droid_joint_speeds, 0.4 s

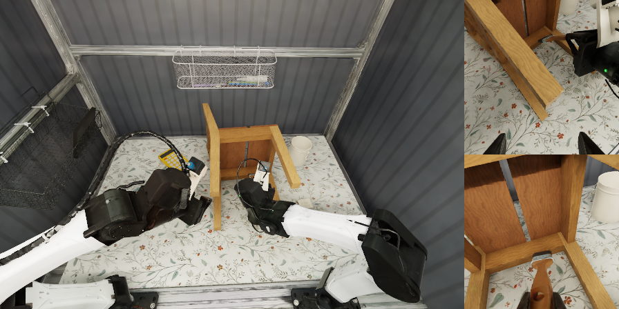R joints 49 83 45 3 51 35, 336 -114 183, 92 -12 -37, -17 -98 -11, 18. L joints -59 63 70 -50 -19 -17, 205 69 291, 63 -43 -64, -56 -83 0, 58. Camera -121 -5 805, 68 -3 -73, -2 -100 2

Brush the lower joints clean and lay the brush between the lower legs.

[0.00, -0.01, 0.00, -0.01, 0.00, 0.00, 1.00, 0.00, 0.00, 0.00, 0.00, 0.00, 0.00, 0.38]
